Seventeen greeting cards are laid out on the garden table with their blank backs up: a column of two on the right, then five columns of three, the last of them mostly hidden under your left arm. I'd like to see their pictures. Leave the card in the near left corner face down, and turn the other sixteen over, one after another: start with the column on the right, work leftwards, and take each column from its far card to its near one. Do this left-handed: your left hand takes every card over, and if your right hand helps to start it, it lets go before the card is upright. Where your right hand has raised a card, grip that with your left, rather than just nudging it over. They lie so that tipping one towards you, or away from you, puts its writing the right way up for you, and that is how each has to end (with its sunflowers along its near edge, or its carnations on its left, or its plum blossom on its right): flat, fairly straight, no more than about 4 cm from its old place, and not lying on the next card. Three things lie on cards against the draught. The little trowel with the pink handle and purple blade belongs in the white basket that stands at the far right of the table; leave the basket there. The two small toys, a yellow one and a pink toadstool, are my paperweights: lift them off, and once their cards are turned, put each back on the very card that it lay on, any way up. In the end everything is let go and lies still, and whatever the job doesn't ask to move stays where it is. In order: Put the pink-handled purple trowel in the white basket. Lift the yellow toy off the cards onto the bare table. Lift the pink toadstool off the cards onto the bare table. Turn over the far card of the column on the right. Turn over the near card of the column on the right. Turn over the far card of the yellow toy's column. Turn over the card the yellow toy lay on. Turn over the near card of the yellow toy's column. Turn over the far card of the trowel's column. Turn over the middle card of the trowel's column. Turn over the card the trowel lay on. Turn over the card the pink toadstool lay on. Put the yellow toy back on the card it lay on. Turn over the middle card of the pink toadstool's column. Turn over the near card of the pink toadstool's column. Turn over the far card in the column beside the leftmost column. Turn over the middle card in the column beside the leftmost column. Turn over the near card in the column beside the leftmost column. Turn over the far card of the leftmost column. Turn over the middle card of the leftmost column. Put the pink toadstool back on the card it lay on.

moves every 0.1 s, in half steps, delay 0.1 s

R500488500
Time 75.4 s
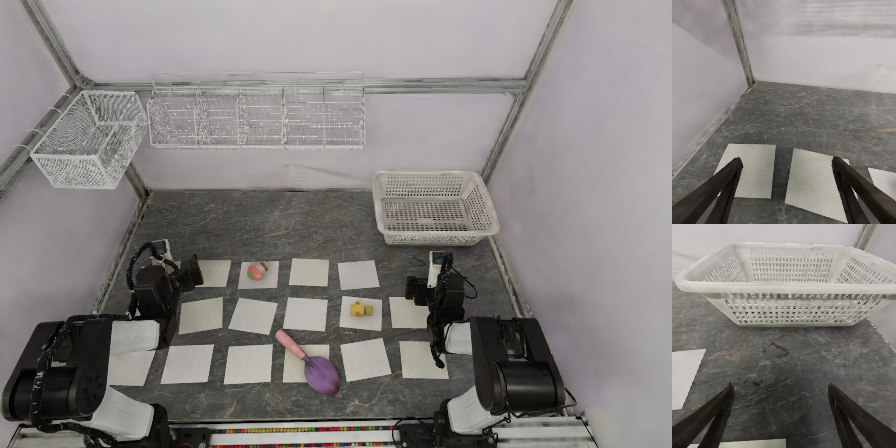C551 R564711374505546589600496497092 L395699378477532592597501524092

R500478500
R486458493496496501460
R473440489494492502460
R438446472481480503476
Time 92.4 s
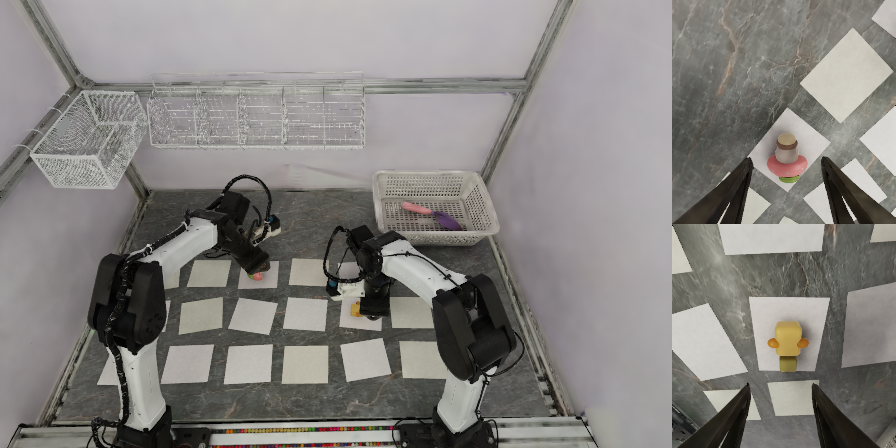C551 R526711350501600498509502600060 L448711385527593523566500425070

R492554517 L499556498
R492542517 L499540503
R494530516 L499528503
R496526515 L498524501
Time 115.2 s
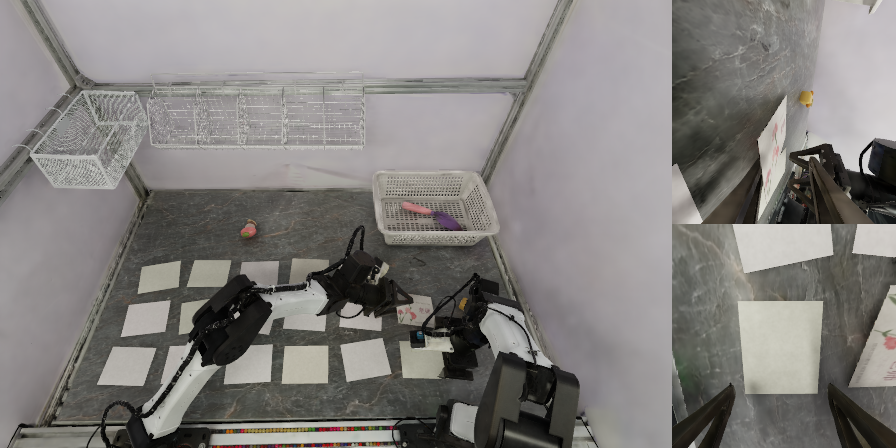C551 R564718322473596500502500600091 L546713353588548500548412502045

hold
hold
hold
R501506502 L490498500
R502514503 L481498501
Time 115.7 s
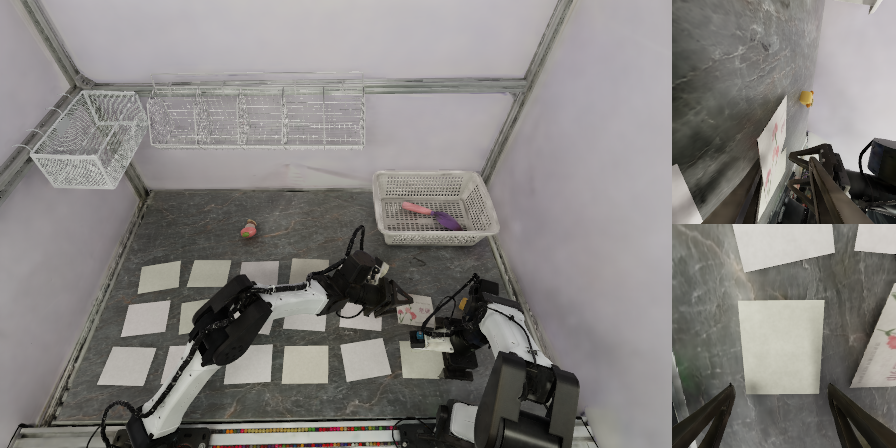C551 R564719321473596500502501600091 L546713353588548500548412502045

R502518503 L463494499
R499518503 L448480502
R501512504 L447450504
R502508506 L450422512504498495500
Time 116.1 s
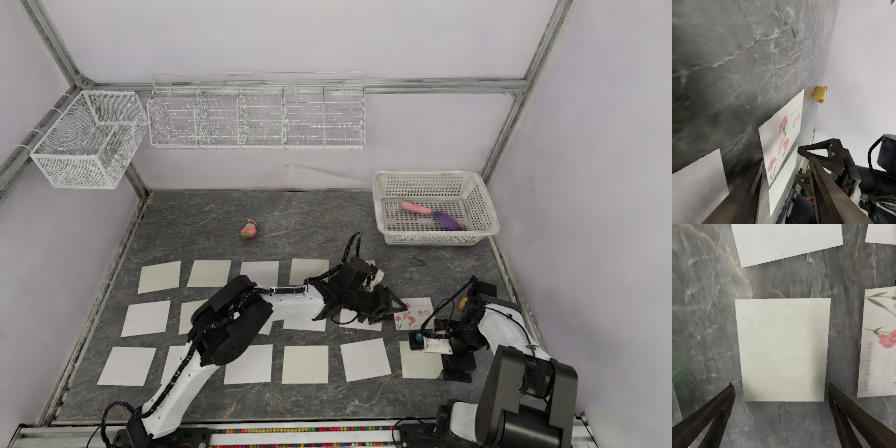C551 R564721321473596499502502600091 L540719350586551498551414504045

R502504506 L466416514504498492500
R501502504 L477420509504500492500
L485438503503502493500
L485456503
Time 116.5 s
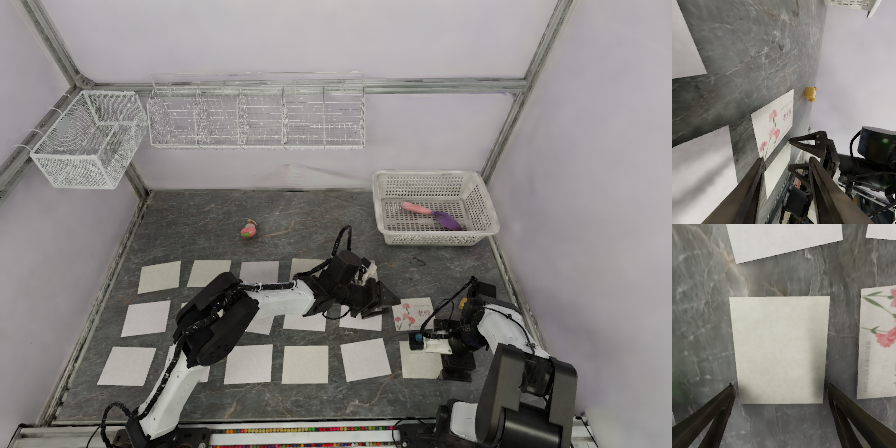C551 R564722322473596500502501600091 L538711352588548500548412502045

L485466503
L486464505
L486464505
L486464505
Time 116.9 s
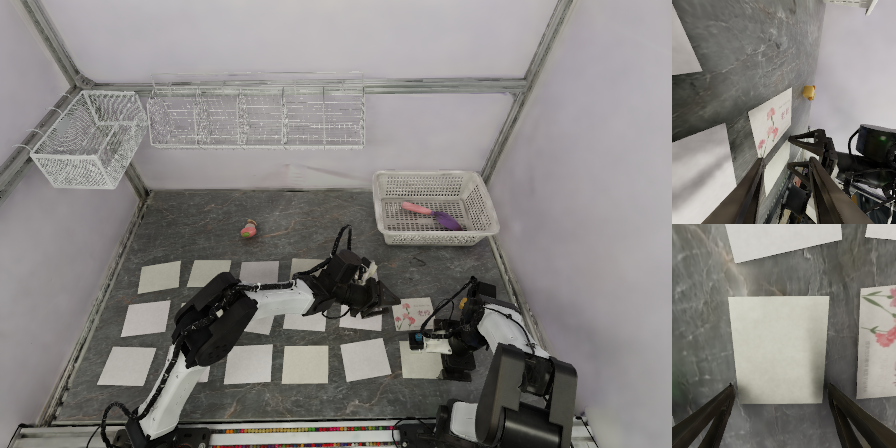C551 R564722322473596500502501600091 L537712351587549499549413502045

L489464505
L495472503
L498486501
hold
